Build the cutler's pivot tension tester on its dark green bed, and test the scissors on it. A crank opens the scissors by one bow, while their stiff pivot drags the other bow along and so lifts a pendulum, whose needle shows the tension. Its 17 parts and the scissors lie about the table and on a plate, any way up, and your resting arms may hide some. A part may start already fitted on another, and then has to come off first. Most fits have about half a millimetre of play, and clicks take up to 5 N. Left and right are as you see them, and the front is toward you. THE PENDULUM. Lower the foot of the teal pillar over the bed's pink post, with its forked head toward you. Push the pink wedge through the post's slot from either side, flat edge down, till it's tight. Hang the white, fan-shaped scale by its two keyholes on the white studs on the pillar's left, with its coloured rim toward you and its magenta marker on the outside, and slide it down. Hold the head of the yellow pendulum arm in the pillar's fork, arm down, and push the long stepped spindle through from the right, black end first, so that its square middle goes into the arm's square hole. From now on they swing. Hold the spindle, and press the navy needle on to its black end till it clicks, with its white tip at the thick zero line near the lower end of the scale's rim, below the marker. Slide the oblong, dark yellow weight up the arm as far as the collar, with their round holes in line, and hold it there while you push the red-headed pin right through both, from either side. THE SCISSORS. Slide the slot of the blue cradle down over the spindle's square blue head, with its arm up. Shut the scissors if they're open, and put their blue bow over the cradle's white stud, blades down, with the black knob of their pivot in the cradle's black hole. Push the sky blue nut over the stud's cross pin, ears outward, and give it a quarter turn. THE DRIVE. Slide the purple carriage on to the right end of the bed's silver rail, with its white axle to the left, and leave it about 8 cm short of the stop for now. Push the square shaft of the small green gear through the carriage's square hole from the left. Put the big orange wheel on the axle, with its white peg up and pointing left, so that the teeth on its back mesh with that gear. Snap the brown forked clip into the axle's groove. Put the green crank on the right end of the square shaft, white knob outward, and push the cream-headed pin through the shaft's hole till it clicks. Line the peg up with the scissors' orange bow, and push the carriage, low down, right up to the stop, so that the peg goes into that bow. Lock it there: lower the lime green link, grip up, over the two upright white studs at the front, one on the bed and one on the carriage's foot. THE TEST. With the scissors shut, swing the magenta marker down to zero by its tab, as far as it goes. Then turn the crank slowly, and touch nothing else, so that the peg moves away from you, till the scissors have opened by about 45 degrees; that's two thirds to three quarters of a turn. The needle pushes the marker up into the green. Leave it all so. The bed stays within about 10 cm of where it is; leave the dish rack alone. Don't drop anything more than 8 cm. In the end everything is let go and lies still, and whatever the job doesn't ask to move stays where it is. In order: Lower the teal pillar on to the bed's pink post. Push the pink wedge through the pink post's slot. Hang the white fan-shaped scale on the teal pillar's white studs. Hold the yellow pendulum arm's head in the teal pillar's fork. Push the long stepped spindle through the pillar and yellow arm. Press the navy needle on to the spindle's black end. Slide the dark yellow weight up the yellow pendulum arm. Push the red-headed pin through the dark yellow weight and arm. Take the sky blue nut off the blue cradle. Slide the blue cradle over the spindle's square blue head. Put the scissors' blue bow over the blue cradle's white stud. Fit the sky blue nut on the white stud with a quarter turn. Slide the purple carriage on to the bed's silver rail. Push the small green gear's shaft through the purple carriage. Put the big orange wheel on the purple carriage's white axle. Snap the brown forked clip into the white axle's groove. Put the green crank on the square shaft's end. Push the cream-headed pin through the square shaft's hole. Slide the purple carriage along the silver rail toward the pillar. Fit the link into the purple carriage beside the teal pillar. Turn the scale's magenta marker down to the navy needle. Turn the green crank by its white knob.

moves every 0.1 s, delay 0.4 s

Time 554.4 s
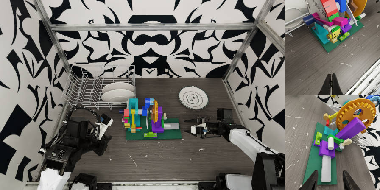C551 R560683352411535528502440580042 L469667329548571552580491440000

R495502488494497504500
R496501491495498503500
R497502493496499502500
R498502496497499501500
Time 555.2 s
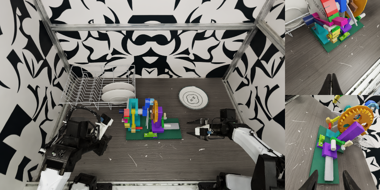C551 R560683348409533523500443582042 L469667329548571552580491440000

R500502500
hold
R501502501
hold
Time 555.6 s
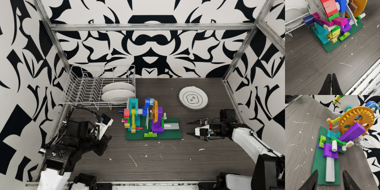C551 R559683348408533523500444583042 L469667329548571552580491440000

hold
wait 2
L500500500500500500540
L500500500500500500540
L500500500500500500531
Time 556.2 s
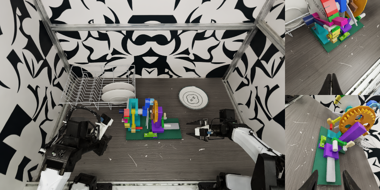C551 R559683348408533522500444583042 L469667329548571552580491440000

L500500500500500500507
hold
hold
hold
hold
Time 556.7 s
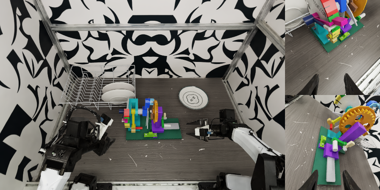C551 R559683348408533522500444583042 L469667329548571552580491440043

hold
hold
hold
hold
